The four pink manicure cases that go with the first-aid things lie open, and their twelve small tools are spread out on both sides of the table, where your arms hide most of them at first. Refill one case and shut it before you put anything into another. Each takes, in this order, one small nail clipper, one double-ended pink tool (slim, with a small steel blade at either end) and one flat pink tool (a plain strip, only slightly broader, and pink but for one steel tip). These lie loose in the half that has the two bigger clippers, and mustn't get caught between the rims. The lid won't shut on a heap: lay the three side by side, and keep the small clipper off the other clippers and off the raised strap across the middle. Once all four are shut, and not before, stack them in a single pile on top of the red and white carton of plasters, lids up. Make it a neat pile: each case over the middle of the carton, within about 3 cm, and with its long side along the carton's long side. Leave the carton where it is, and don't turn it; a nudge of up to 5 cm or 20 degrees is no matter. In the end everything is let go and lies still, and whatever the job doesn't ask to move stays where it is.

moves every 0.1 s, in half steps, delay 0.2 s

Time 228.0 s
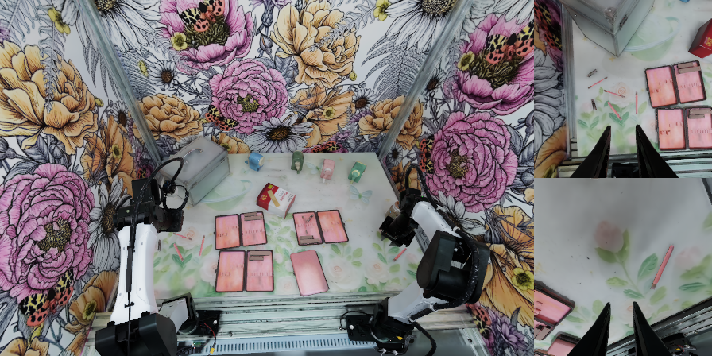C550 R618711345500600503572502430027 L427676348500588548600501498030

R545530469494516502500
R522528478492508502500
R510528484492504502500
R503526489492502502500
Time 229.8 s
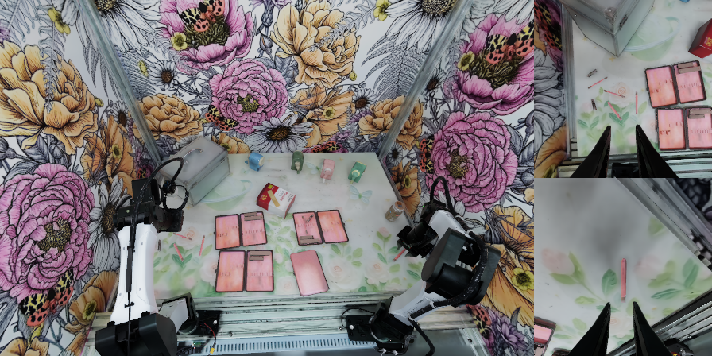C550 R630715339500600501561501421027 L427676348500588548600501498030

R503544501
R506536505
R507528508
R507518510
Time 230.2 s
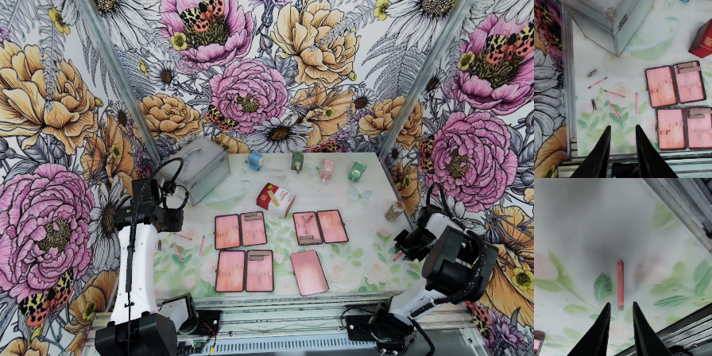C550 R629722337498600499561500420027 L427676348500588548600501498030

R506516511
R504512507
R502512506
R502512506501500497495
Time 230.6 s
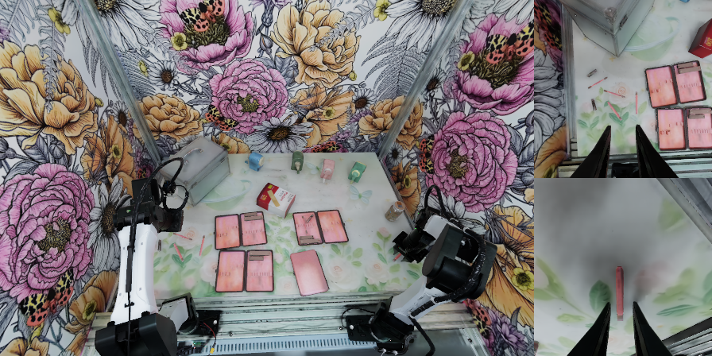C550 R629724337499600499561500420027 L427676348500588548600501498030

R502512506501500497495
R502512506501500497492
R501512504500500500492
R499512504500500500492
R499510503500500500493
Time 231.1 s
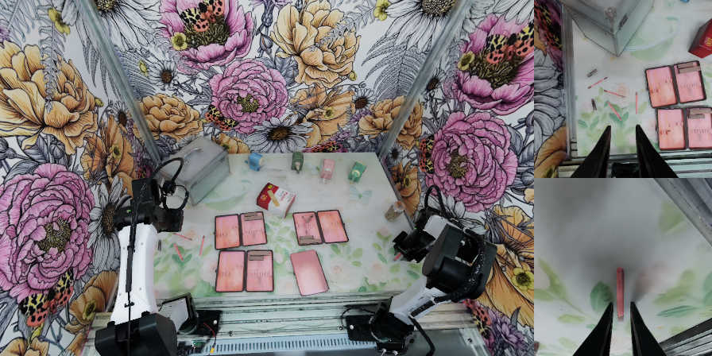C550 R630724338499600500561501420019 L427676348500588548600501498030

R498512501498500501494
R498512501498500501495
R496510499498500501495
R496512499498500501495
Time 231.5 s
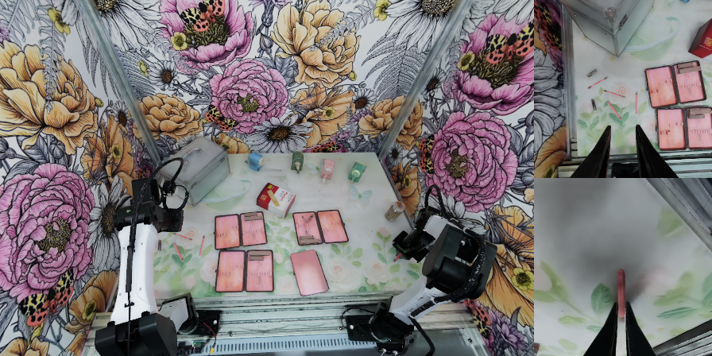C550 R630724338500600501561501421009 L427676348500588548600501498030

R496512499498500501495
R497512499498500501495
R497512499498500501506
R497510499
R496508501
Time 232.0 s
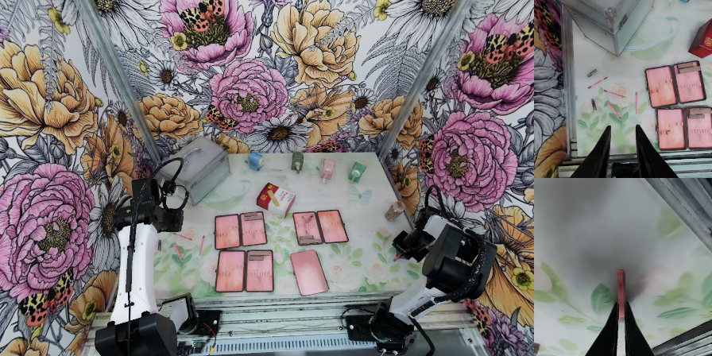C550 R630724338500600501561501421008 L427676348500588548600501498030

R496508501
R496508501
R498508501
R497508499
R498508501
R496508501
R496508501
R498508501
R497494499
R498478501
R491442497497502503500
R488408495495504504500
R441404512497494503500
R395414525498482501500
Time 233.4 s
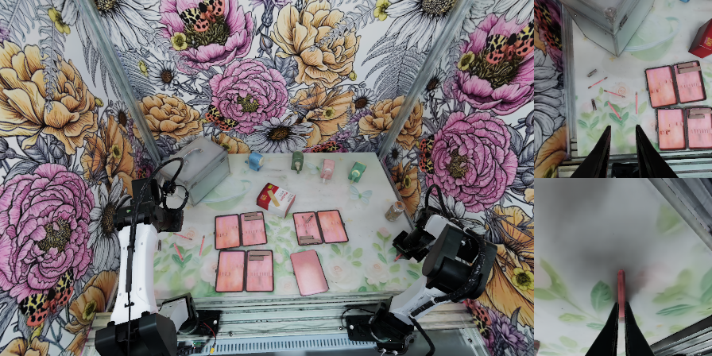C550 R630724338499600500561500420008 L427676348500588548600501498030

R351438533498466501500
R341452536498460501500
R348458544502458499500
R351458552504456501500
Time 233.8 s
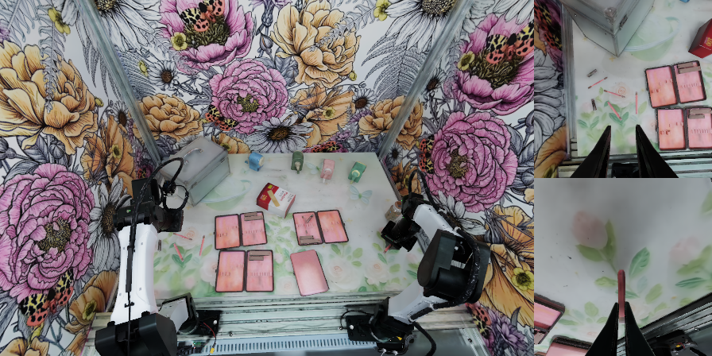C550 R613713343499600498573499432008 L427676348500588548600501498030

R351464554504454501500
R350476550500452500500
R350486542497452499500
R350488537496450499500
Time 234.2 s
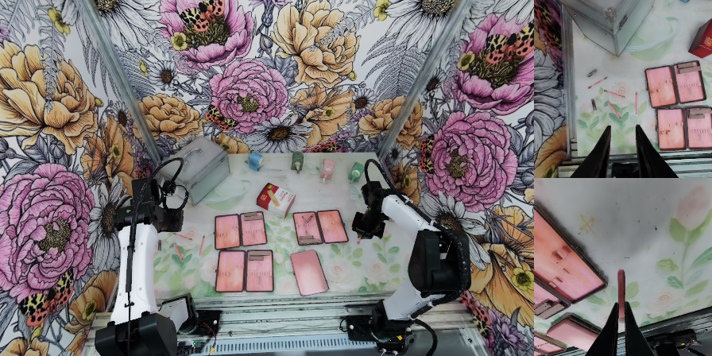C550 R588710351500600499590500457008 L427676348500588548600501498030

R352490536496450499500
R352492536496450499500
R347496559508454504500
R338498579518460509500
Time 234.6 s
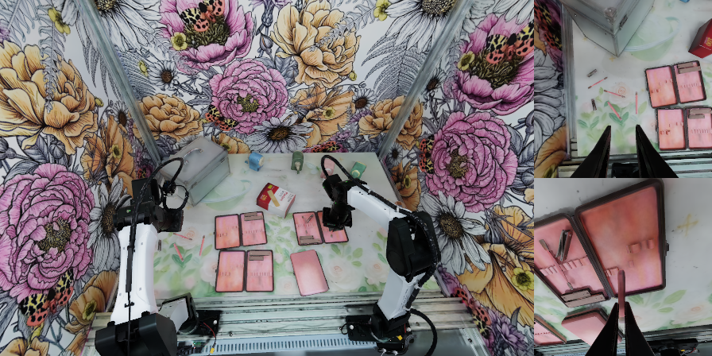C550 R562711359501600498599499485008 L427676348500588548600501498030

R377516562515472508500
R416532539510482505500
R467536502497492499500
R491530490494496495500
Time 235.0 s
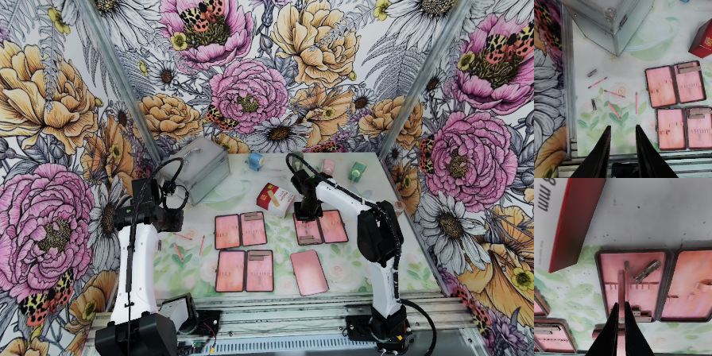C550 R539715369498600503600502507008 L427676348500588548600501498030

R498512492
R498500494
R497496497
R497496497
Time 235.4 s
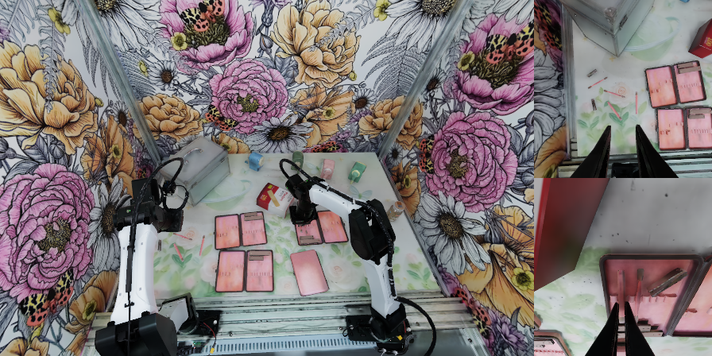C550 R537720368499600501600501509008 L427676348500588548600501498030

R497496497
R496496495
R497496497
R499496496
R499496496
R499496496
R499496498
R499496498
R497496499
R498496501
R496496501
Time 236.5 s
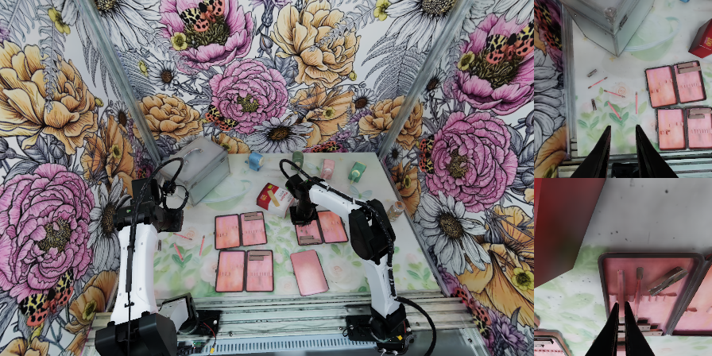C550 R537720368500600500600500509008 L427676348500588548600501498030

R499496503
R499496503
R499496503
R499496503
R499496503
R499496503
R499496503
R499496503
R499496503
R499498503
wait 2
R501498502501500502514
R499498503501500502508
R501482502
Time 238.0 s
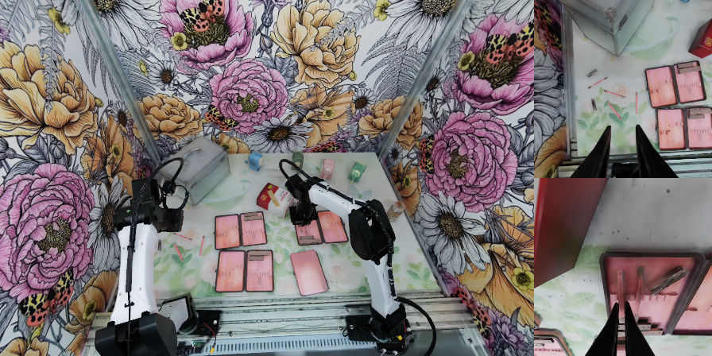C550 R537720368500600500600500509010 L427676348500588548600501498030

R501466502
R506440511508496525509
R510422520516492550509
R532412521522486577521
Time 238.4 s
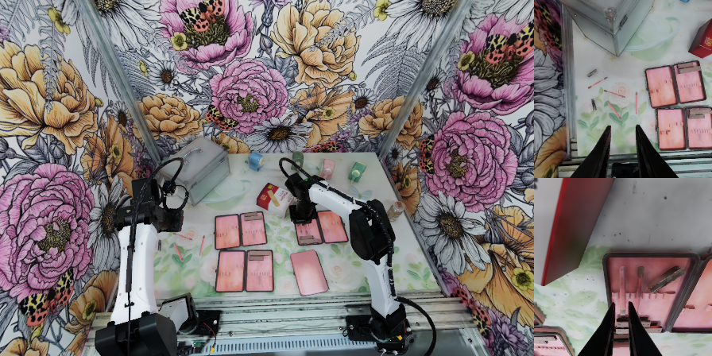C550 R536718368499600501600501509018 L427676348500588548600501498030

R551414528530482595517
R571436517530484595525
R576452507528484590516
R582468493521490586524
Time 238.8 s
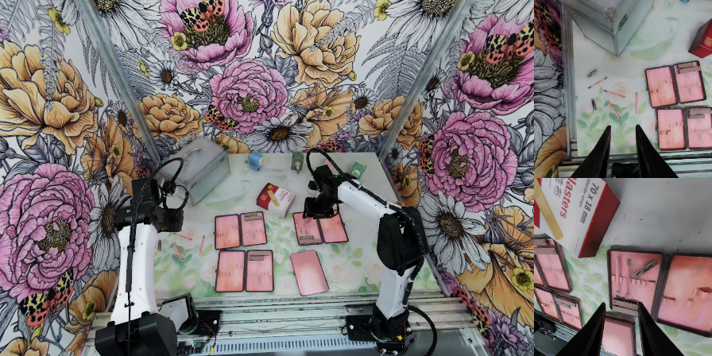C550 R546706370466594509594533511044 L427676348500588548600501498030

R586476485516492583516
R592490494518500576522
R594502506519504567514
R578536509512506551515
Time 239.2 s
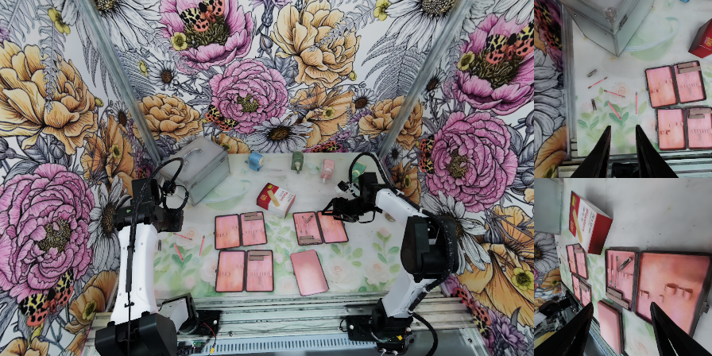C550 R566703370434573517575565510075 L427676348500588548600501498030

R564564509503508537508
R531560499498504526505
R507548487494502521500
R493528485497500516500
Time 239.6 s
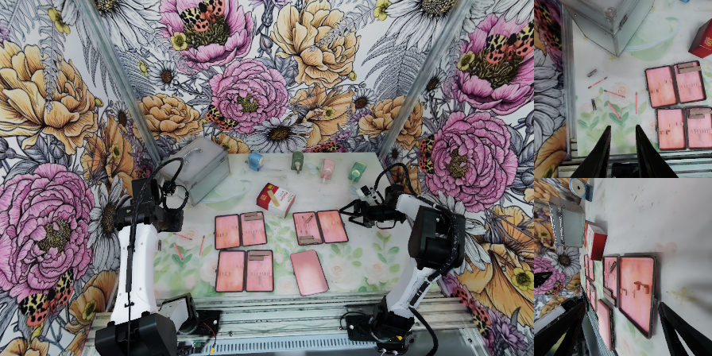C550 R581707372422558525561579507093 L427676348500588548600501498030

R491516486498500513500
R491512490499498511500
R491510490499498511500
R493512490499498509500
